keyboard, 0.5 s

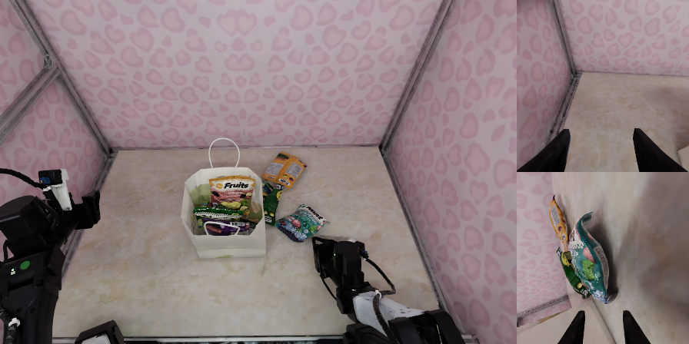R 166 828 400, -27 51 82, 16 86 -48, 36. L -441 578 411, -9 35 93, 100 0 9, 64. Camera 880, -1 77 64, 100 1 0

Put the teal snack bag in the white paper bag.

L> x1
